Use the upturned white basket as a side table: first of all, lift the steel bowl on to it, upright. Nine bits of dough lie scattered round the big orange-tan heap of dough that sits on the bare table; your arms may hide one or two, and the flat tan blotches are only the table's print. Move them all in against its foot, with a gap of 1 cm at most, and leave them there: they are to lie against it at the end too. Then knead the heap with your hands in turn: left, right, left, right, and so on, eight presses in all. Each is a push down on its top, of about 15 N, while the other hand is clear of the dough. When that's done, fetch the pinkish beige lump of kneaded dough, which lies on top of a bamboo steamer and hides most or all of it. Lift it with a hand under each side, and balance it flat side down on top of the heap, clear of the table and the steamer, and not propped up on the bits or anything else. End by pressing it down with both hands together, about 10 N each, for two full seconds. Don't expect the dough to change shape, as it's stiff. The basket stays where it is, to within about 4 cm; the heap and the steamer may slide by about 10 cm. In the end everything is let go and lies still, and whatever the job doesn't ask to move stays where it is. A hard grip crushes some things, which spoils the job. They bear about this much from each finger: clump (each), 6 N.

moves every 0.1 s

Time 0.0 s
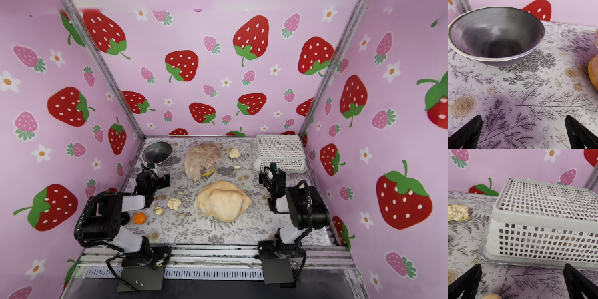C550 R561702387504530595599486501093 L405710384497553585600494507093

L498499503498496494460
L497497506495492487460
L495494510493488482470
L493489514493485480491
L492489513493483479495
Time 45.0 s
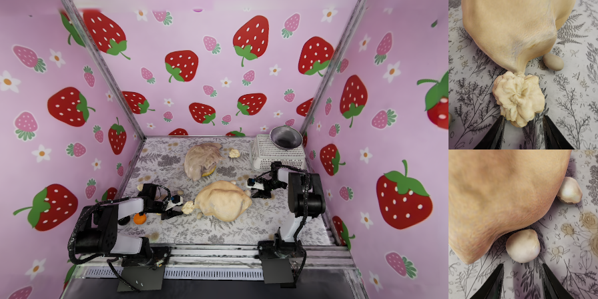C550 R535718360436577501500499600042 L441720337574565516520500402043

R500501497 L500501498
R501501498 L500501498
L500502498
L500502498
L500501498
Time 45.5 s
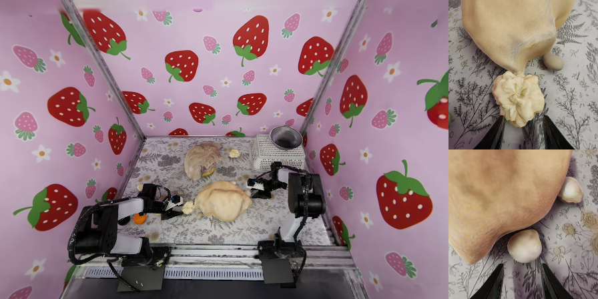C550 R535718359436577500500500600042 L441720337574565515520500402043

hold
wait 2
R503490500500500504500 L497490499500500496500
R506479500500500508500 L495478499501500492500
R514476507501502509500 L490476508501502491500
R519475516503504508500 L488476517502505492500
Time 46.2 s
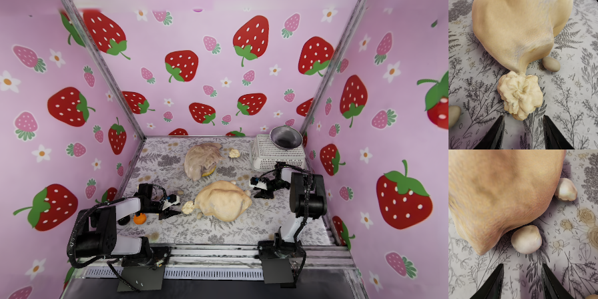C550 R538715359432573501504502600042 L438715338578561517521501402043

R524482521504506506500 L486484526501508494500
R527490522502507504500 L485492525499509496500
R529497522500508502500 L485497524498510497500
R530501523500509501500 L485498524498510498500
R520501516500505501500 L490498514498508498500
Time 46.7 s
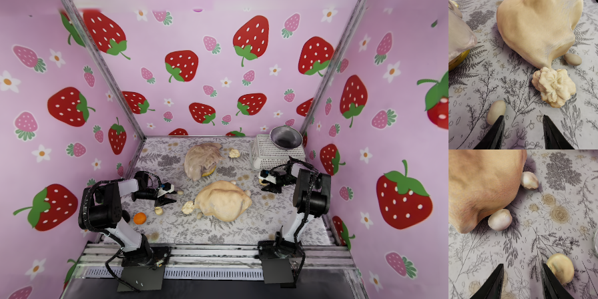C550 R550711368431571512518500598042 L431713352580558512513504401043

R519501515500505501481 L491499511497508499475
R518501516500505501481 L492499508496507499475
R519501517501506501489 L491500512496506499486
R515501514501504501500 L493501507496504499500
R512501512500503501500 L494501503495504499500
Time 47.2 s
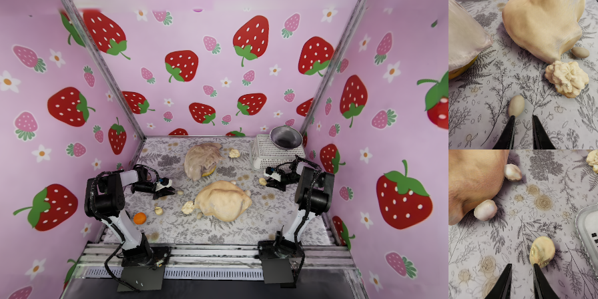C550 R556711371431571517524500597024 L428712359581558508506505400019

R511501513500503501500 L494501502494504499500
R512501512500504501500 L494501504495503500500
R511501511500504501500 L494502503495503500500
R510502511500503501500 L495502501494503500500
R510502512500503501500 L494503502494503500500
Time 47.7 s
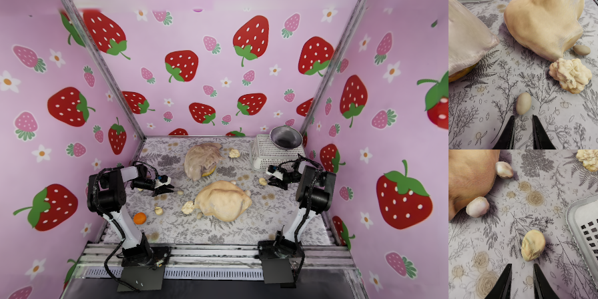C550 R559711374432571520528500596024 L426712362582557505502506400019

R510502512500503500500 L494504502494503500500
R509501510 L495503500494502501500
R507501509 L496504497494501501500
R505502507 L497504495494501501500
R504503506 L497504495494501501500
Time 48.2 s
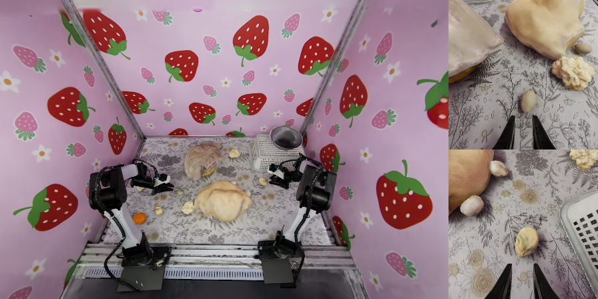C550 R561711375433571521530499595024 L425712364582557504501506400019

R504503505 L497504495494501501500
R504503505 L498504495494501501500
R503502504 L498504496495501501500
R502501503 L499503496496501501500
L499502498
